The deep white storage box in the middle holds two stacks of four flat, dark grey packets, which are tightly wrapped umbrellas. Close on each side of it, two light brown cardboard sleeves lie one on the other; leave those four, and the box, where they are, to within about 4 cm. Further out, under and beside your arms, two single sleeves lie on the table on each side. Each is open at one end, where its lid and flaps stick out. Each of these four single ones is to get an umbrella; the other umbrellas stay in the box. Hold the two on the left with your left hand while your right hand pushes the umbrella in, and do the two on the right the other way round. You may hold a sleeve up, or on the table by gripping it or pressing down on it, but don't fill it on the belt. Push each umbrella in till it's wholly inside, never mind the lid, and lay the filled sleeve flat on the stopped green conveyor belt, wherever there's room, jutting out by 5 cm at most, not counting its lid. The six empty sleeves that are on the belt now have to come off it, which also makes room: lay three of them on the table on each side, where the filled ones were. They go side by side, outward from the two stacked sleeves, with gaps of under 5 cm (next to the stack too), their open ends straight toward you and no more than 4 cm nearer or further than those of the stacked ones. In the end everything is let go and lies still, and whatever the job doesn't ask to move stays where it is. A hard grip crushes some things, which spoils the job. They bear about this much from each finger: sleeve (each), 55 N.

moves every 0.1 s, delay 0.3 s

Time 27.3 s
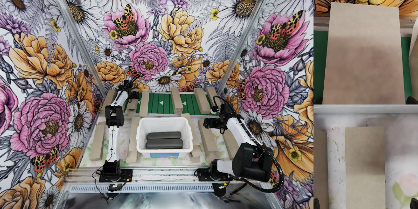C548 R594690367490590542599512499094 L444701456511580559599489497087

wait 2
L499492493498500500500
L498486485496501500500
L498472478496502500500
L499457474498503500500
L506447466499508499500
L513446460499513499500
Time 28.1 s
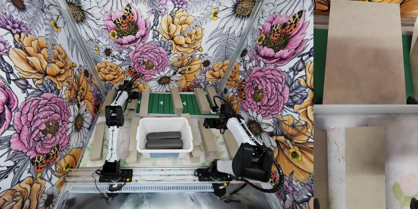C548 R594690367490590542599512499094 L444701455510581557599490496087

L523457445496521500500
L532469433493526501500
L536479421490530502492
L541481417489532502492
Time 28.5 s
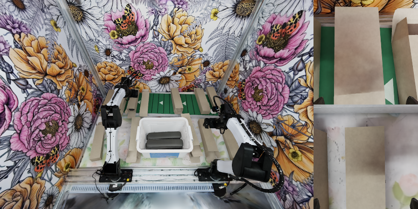C548 R594690367490590542599512499094 L445685444514581557599492487087

L541481415490533503484
L538480414490533503486
L536481414490532504491
L535482414490532504500
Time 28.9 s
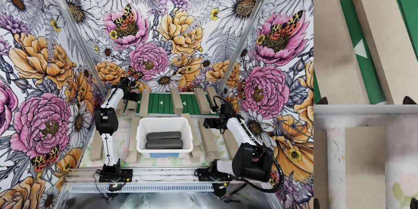C548 R594690367490590542599512499094 L455678422525586544592494461075

L533485414490532505500
L531488413490531506500
L529490414491531508500
L527493415492530509500
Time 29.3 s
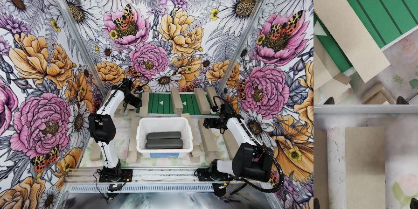C548 R594690367490590542599512499094 L465670399531590531576496435067

L526496416493530509500
L524499417494529510500
L523502418495528510500
L523505419495527510500
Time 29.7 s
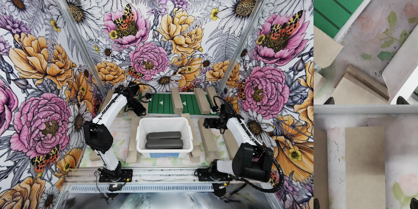C548 R594690367490590542599512499094 L477666376532593519551499414067

L520508422496525510500
L518509426496523510500
L514507440496519507500
L511505454496514505500
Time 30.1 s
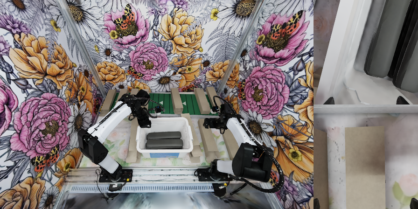C548 R594690367490590542599512499094 L488665352529595509521502402067

L503504472496506504500
L496504483496502504500
L492504489496499503500
L492503490496499503500
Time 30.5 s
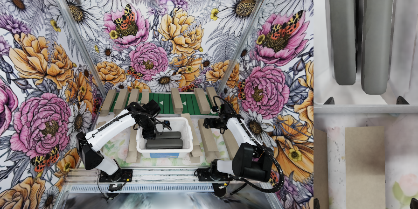C548 R594690367490590542599512499094 L495666338527596503501503400067

L492503490496499503500
L493502491496499503500
L493502492496499503500
L495502493497499502500
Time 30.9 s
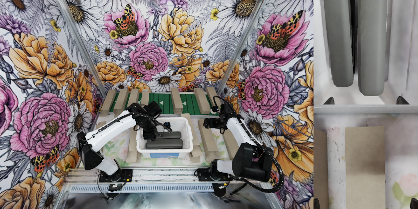C548 R594690367490590542599512499094 L495667337526597503500503400067

L497501495
L499500497
hold
hold
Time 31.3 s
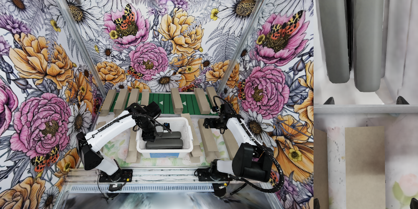C548 R594690367490590542599512499094 L493667335523597501501501400067

L502500500
L502500500
L502500500
L502500500
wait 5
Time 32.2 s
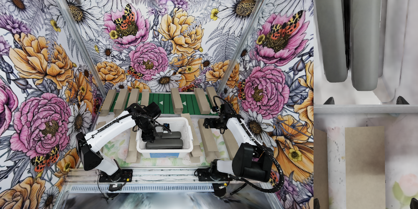C548 R594690367490590542599512499094 L493667335524597500501500400067

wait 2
R499508503502501499500 L509507504501500495500
R499515507503501499500 L517513507502501490500
R499526506503501499500 L518524507502501489500
R498533505 L518528508503501489500
R497535503 L514531508503500491500
R497533503502502499500 L510531507503500493500
R498530503502502499500 L506529507503499496500
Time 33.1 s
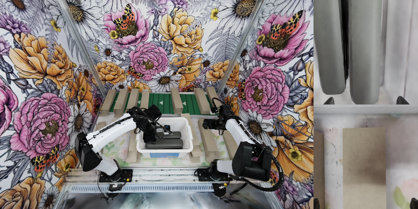C548 R593696368490589544599511500094 L496675335529596499500499400067

R498529502502502499500 L503527506503499498500
R499525500500502499500 L502522506502499499500
R499522497 L500519505501499500500
R500513498499502499500 L499511504
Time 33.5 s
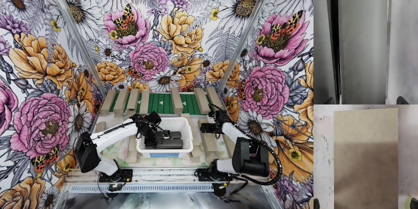C548 R592707368489590543599512501094 L497687334531595499500499400067

R501508497 L498507503
R501504499500502499494 L499503504501499501495
R502502499500502499494 L500500504501499501495
R501503498499502499490 L500500504
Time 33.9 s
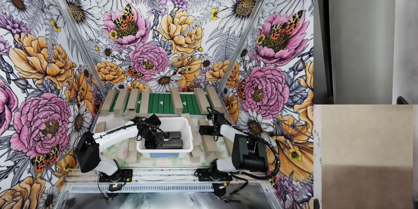C548 R591712367488590542599512501094 L496691334531595499500499400067

R501503497499502499493 L499500505
R501503497 L499500505
R501503497 L499500505
R501503497499502499494 L499500505501500500492
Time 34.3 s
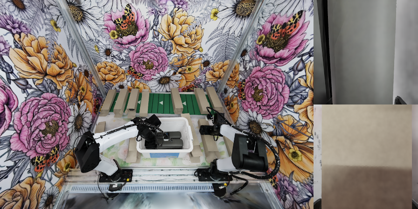C548 R591711368489589543599512501084 L496692334531595499500499400062

R501503497499502499494 L500500504501500500492
R501503497499502500487 L500500504501500500484
R501501498499501500487 L500500503501500500484
R501500499500500500487 L500500503501500500484
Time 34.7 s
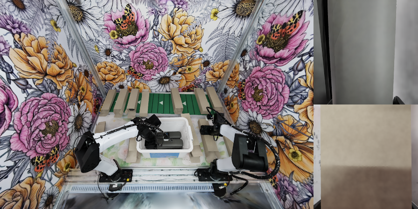C548 R591712367490590543599512500077 L496692334531595499500499400055

R501500500500500500487 L500500503501500500484
R501500500500500500494 L500500503501500500492
R501500500500500500494 L500499502501500500492
R499489492496500501494 L496489498499500502492
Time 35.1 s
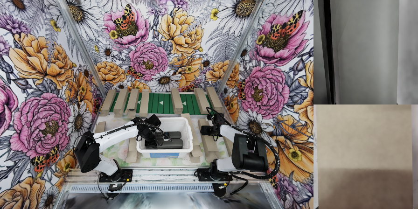C548 R591712367490590543599512499070 L496692335531595499501499400046

R497478484492500501504 L491479495498500504490
R499459483491502501500 L490466493497500505490
R502444487493505500500 L491457490496501504490
R510438495493513500500 L493453490496500503490
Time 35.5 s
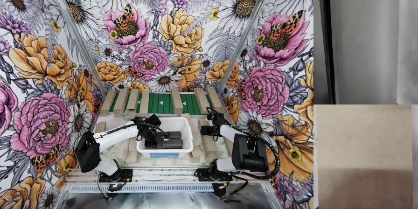C548 R591711365489591540599512498070 L496690335529596499501499400046

R517441498491521499500 L494453491496500502490
R524446502489532500500 L497458495497495502490
R529451505489540500500 L501461500499491501490
R530456506490545500500 L507471505500484500490
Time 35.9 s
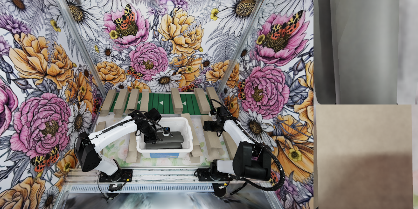C548 R593694366493592539599511492070 L496677336528596500502499400046

R530458506491548500500 L512478508500479499490
R528460506494550499500 L516486510500474499490
R526462506497550498500 L519489510500472498490
R523467505500550496500 L519490510500472498490
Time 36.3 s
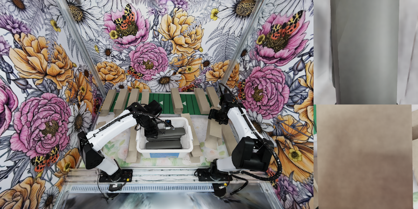C548 R601675373508594534587510452070 L498665340529596506513502401046

R519470504502550493500 L518490510500472497490
R513476504504547490500 L516489508500478497490
R510481503505545487500 L514490505500484496490
R503487503505535487500 L509492500499490497490
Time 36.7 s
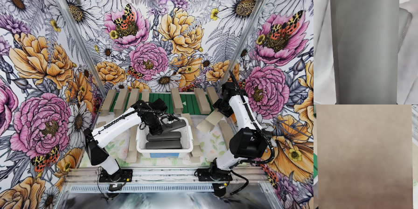C548 R607665378522593529560510421070 L502664343525596512535502406046

R498490504504526488500 L505494496499494497490
R494493502502514492500 L504494495500497497490
R492495502501506495500 L503494495
R497496499500503496500 L503494495
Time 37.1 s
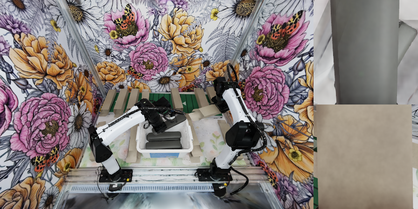C548 R607660383540589522528511405070 L506663346525596515549501413046

R501496499500502497500 L504494495
R504496498499501497500 L503494495
R504496498499501497500 L502494497
R504496498499501497500 L501495499
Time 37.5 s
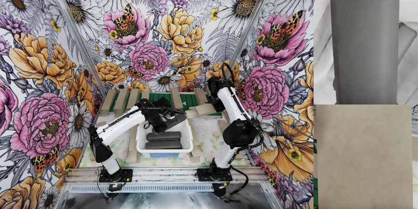C548 R603660384543587522522513403070 L506663346525596515550500414046

R504496498499501497500 L500495500
R504496498499501497500 L500495500
R503497499 L501497500
hold
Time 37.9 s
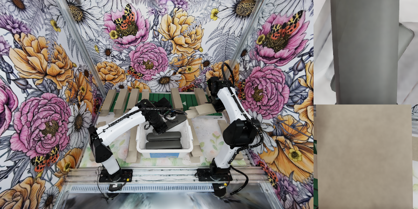C548 R604660384544587521522513403070 L506662345525596515551500414046

hold
hold
hold
hold
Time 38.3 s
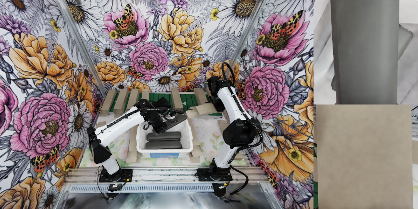C548 R604659384546586521521512403070 L506661345527595516550500414046

hold
R491500502500497500500 L499502500499501501490
R483500503500494500500 L498502499
R474500504500492500500 L498502499
R471500504500491500500 L498502499
R471500503500490500500 L498502500
